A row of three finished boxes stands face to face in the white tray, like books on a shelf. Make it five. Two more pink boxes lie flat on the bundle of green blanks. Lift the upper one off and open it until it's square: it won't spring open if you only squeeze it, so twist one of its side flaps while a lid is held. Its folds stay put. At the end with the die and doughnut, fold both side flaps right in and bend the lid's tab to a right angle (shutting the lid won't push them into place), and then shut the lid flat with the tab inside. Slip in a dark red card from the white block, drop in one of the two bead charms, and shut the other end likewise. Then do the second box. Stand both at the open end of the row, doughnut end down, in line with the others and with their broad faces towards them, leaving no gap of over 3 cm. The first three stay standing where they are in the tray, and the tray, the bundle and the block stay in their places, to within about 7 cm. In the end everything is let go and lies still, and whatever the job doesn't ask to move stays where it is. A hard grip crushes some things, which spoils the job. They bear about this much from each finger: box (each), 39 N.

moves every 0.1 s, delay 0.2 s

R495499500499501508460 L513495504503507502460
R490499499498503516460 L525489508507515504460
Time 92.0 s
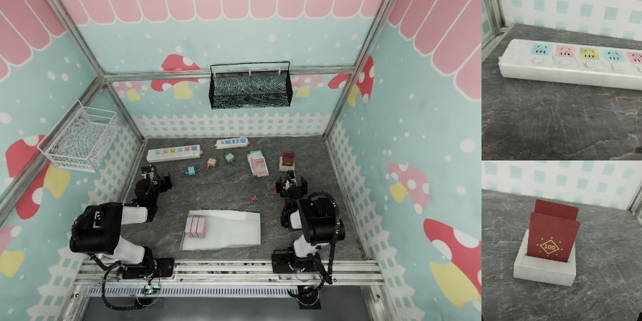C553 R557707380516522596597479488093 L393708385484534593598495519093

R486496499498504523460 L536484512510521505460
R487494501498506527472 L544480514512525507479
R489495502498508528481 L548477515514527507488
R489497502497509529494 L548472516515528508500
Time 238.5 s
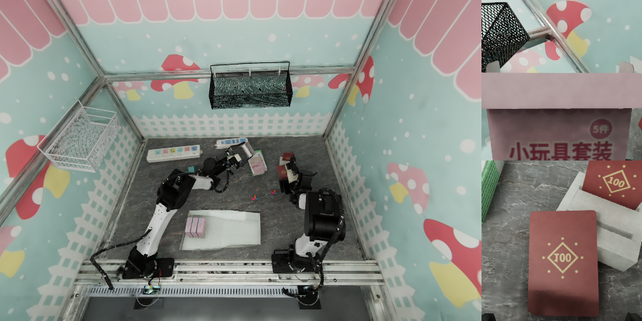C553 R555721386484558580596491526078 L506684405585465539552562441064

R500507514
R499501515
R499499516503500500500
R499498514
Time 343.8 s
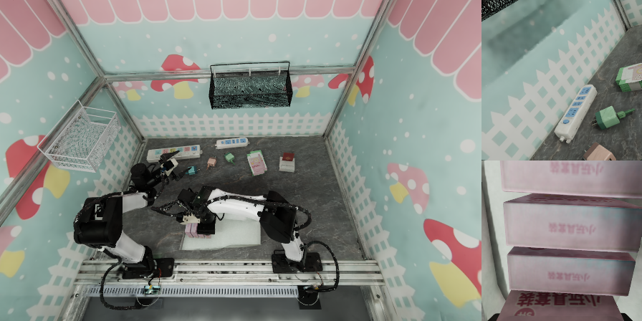C553 R462709320489599498498502600065 L433679387574501567557554437082

R499502502
hold
hold
hold
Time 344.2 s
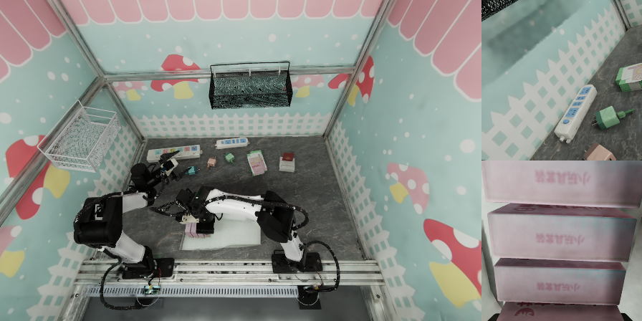C553 R461710322490599500499500600065 L433679387574501567557554437082

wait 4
R501502500
R501504500
R502506499499501500500
R502508499
R503510499
R504512498499502499500
R504510498
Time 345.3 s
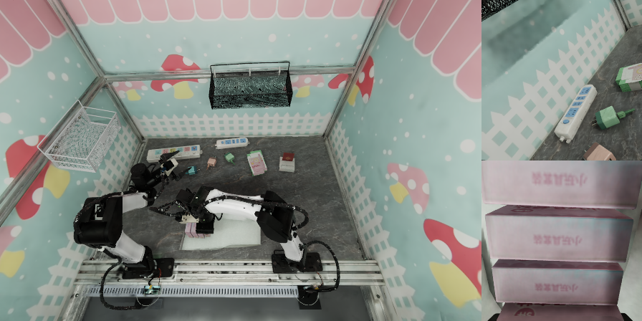C553 R461710322490600501500499600065 L433679387574501567557554437082

R503508499
R503507499
R503507499
R504507499
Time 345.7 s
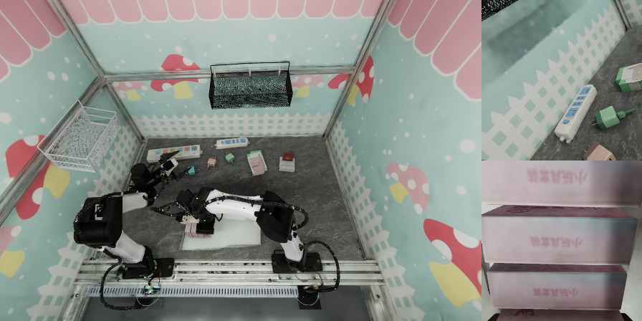C553 R461711322490600501501499600065 L433679387574501567557554437082

R504507498
R503505499
R501502499
hold
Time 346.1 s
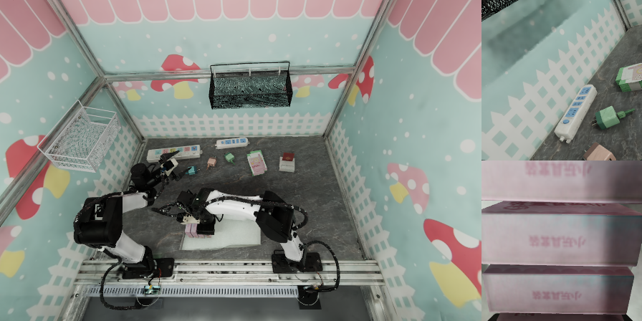C553 R462712321491600500501500600065 L433679387574501567557554437082

hold
R500501500500500501521
R500502500500500501521
R500500500500500501513
